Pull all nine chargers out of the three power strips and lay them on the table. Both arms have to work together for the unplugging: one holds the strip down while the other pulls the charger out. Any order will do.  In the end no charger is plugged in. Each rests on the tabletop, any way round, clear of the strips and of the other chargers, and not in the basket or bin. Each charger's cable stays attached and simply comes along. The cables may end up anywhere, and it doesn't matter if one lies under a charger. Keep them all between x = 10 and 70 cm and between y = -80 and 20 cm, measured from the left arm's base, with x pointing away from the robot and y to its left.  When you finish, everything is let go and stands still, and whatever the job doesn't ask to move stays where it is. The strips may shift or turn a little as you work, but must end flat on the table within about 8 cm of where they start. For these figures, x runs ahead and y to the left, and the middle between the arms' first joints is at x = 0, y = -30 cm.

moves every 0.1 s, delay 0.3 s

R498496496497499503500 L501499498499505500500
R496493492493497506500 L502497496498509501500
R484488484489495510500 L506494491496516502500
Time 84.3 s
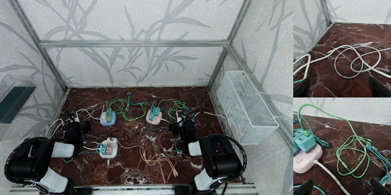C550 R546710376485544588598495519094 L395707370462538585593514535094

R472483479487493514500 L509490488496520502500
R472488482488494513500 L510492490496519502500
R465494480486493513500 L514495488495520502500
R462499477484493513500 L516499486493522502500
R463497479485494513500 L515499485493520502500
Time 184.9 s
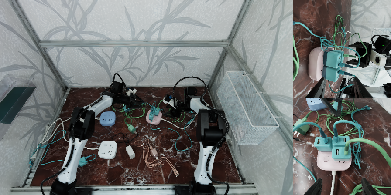C550 R529708390428565522530502595064 L494701400593537500537407499046

R501496498
R501496500
R502497500
R502497501
R502497501
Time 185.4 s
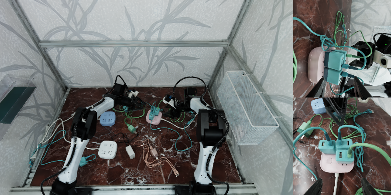C550 R527707389425564520529504596064 L496704399594535497535406499046

R502498501
R502498501
R501498501
R500498501
R500498501
R501498501
R501498501
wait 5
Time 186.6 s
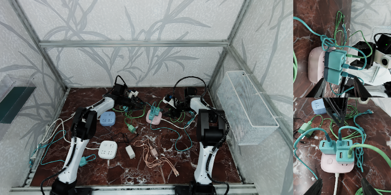C550 R527706389425563520529503596064 L496704399594535497535406500046

hold
R498502501 L503501500500501501500
R496504502 L507503500500502501500
R490509506 L517507502501503500500
R484514509 L527512504502504500500
R477521511 L533521502501505500500
R472529512 L534526500500504501500
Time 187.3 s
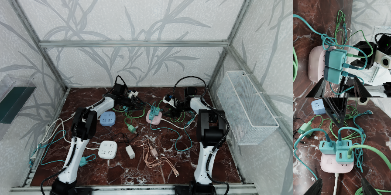C550 R527706390425563521529502596064 L496704399593536496536407501046

R474536512497502499500 L524524499
R477539512496503498500 L513519501
R483534510497503498500 L505516505
R488530507497503498500 L503515507
R494526504497502498500 L502513508503498500500
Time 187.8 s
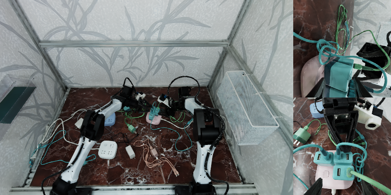C550 R519708393424562521527500596064 L507712398593535490535406498046

R497524502496502498500 L501513507
R498524500496502498461 L501513506
R498523499496502498461 L500513505
R498523499496501498478 L500513505
R498523499496501498486 L500513505
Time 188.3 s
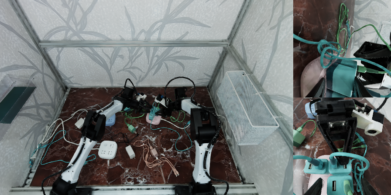C550 R515711395424561523528499596048 L508713398593534490534406498046

R498523498496501498486 L500513504
R499522498496501497486 L499512503
R500522497496501497490 L499512501498499502500
R500522495495501497490 L499512500497499503500
R501519495495501496490 L495524496494498507500
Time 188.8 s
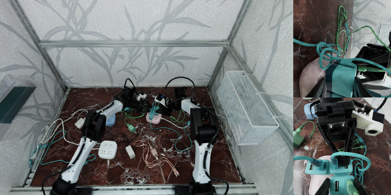C550 R515711396424560523529499596040 L508713400594534492533406495046

R501517494495500496490 L492536493490496511500
R501515494495500496490 L489547489486495514500
R501513494495500496490 L487557486483494517500
R501512494495500496490 L487557486483494518500
R501510494495500496490 L487556486483494517500
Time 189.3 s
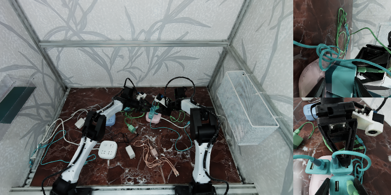C550 R515711397423560524529499596040 L508713400594533492533406495045

R501508493495500496490 L487556486483494517500
R501505493495500496490 L487556486484495516500
R501502493495500496490 L487556486484495516500
R501499493495500497490 L487556486484495516500
R501495493496500497490 L487556486484495516500
R502490493496500498490 L487556486484495515500
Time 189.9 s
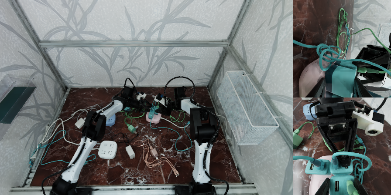C550 R515711397424561524529499596040 L508713400594534492534406496045

R502486493496500498490 L487556486485495515500
R502483493496500498490 L487556486485495515500
R502481493496500499490 L487556486485495515500
R502478493497500500490 L487556486485495515500
R502475494 L487556486485495515500
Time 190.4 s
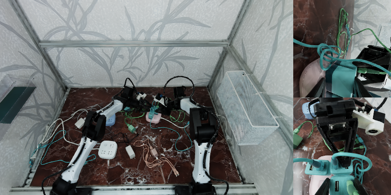C550 R514711397426563523529500596040 L508713400594535492534406497045

R502473494 L487556487485495516500
R502472494 L487556487485495516500
R502473495 L487556487485495516500
R502473495 L488556488486495515500
R502473495 L487556488486495515500
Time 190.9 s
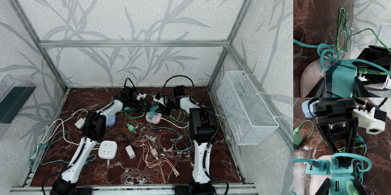C550 R514710396427565522530501595040 L508713400593535492534406497046

R502473495 L487556488486495515500
R502473495 L487556488486495515500
R501474496 L487556488486495515500
R500475496 L487556489486494515500
R499476497502499503490 L487557490487494516500
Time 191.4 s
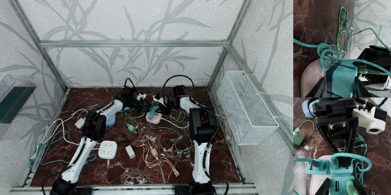C550 R515710396428566521530503595040 L508713400593534491534406498046

R498478499503499503490 L486557491487494516500
R497479502505498504490 L486558493488493517500
R495481504506498504490 L485558494488493517500
R494482506506498504490 L485558495489492517500
R494484506506498504490 L485558495489492517500
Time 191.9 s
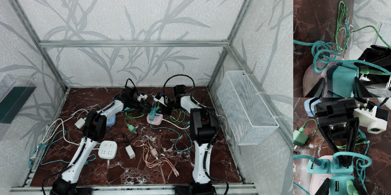C550 R516709393429568518531507595040 L509713398594533488533406499047

R497494506505499502490 L484557495489493516500
R497519503 L485557495489493516500
R501539499493501496490 L484557495489493516500
R502541498492501495490 L484556495489493516500
R502539497492501495490 L484557495489493516500
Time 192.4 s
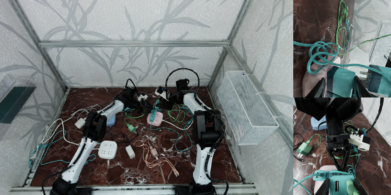C550 R515693396423559525529497596040 L510713398593534488534406499045

R502531495493501495490 L484556495489492516500
R502531495493502495490 L484556495489493516500
R502531495493502495490 L484556495489493516500
R502531495493502495490 L484556495488492517500
R503531495493501494490 L484556495488492517500
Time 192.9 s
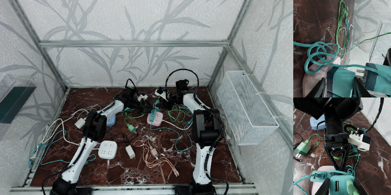C550 R514695397423559524528498596040 L510713398593534488534406499045

R503531495493501494490 L484556495488492517500
R508530494490504491490 L484556495488493517500
R512529492488507487490 L484557495488492517500
R527531491484511482490 L484556495488493517500
R540532489480515476490 L484557495488492516500
R552533488478517473490 L484556495489493516500
